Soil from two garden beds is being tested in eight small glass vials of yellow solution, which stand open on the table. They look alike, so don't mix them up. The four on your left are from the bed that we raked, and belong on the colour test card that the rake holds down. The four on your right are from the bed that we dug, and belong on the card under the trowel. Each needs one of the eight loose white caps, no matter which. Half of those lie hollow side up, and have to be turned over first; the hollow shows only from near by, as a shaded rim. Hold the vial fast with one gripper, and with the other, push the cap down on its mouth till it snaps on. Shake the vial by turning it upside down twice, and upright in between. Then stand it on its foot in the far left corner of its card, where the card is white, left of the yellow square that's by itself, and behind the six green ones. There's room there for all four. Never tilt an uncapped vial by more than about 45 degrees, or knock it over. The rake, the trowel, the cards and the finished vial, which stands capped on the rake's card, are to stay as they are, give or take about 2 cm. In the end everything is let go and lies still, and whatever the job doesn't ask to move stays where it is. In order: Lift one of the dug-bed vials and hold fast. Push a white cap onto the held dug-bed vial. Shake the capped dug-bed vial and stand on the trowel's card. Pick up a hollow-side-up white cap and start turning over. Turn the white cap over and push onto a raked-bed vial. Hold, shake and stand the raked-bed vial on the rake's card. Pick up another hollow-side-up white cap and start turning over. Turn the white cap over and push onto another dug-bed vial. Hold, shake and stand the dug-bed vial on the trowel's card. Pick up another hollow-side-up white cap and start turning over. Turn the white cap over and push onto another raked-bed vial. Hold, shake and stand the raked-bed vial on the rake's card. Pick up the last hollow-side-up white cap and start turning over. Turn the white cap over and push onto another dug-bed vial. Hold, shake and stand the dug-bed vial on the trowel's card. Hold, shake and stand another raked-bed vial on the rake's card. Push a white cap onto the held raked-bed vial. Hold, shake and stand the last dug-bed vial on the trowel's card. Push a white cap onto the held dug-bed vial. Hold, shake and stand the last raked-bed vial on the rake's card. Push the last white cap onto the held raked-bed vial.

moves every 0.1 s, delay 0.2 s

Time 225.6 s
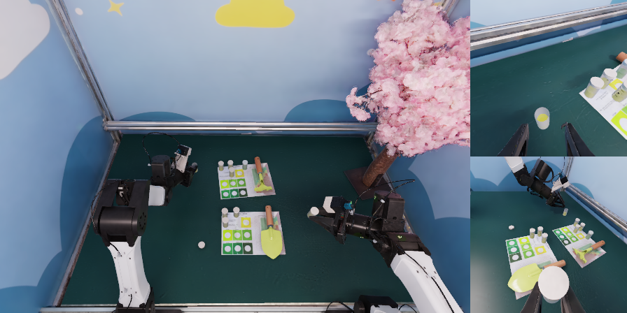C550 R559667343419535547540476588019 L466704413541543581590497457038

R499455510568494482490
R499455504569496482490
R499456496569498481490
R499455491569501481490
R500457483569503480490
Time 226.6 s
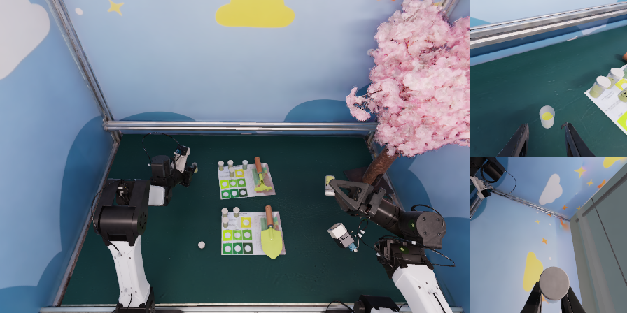C550 R558625335415471544499417445019 L465705413538543582591497459038

R499486459563513489490
R499491461558513491490
R500498477537509496490
R501503494518506500490
R503507509502504503490
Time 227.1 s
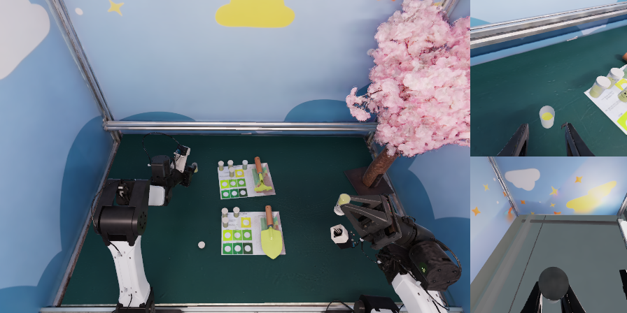C550 R557615316412458521480493402019 L465705413538543582591497459038

R503509516494502505490
R504509519490502505490
R504509520489501506490
R504506519489501506490
R503503517490501505490
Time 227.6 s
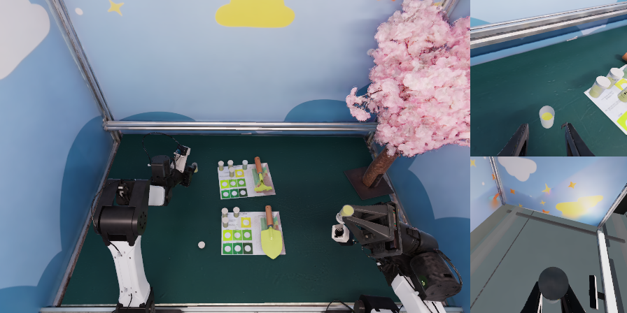C550 R556616312411458515478512403019 L465705413539543582591497458038

R503500512493501504490
R502499506496501503490
R501499502
hold
R500499498
